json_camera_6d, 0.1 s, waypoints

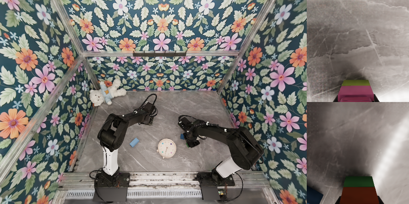R 253 286 868, 13 60 79, 37 71 -60, 31. L -46 152 979, 7 29 95, 98 17 -12, 31. Camera 886, 0 -64 -77
{"right": {"position": [0.253, 0.286, 0.868], "rotation": [0.920, -0.369, 0.129, 0.368, 0.708, -0.603], "gripper": 0.031}, "left": {"position": [-0.046, 0.152, 0.979], "rotation": [0.200, -0.941, 0.272, 0.978, 0.172, -0.120], "gripper": 0.031}}

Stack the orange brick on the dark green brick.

{"right": {"position": [0.253, 0.286, 0.868], "rotation": [0.921, -0.366, 0.131, 0.368, 0.716, -0.593], "gripper": 0.000}, "left": {"position": [-0.044, 0.147, 0.986], "rotation": [0.140, -0.958, 0.250, 0.988, 0.117, -0.103], "gripper": 0.000}}
